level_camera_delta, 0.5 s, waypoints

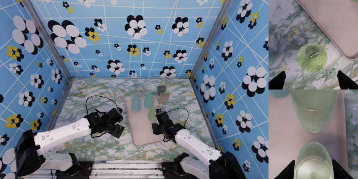R 155 810 347, -11 86 50, 98 1 21, 62. L -123 749 312, 18 93 32, 88 0 -48, 91. Camera 876, -1 77 64, 100 1 0

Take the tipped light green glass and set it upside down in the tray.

R501503497499501499466 L502507503500500500501
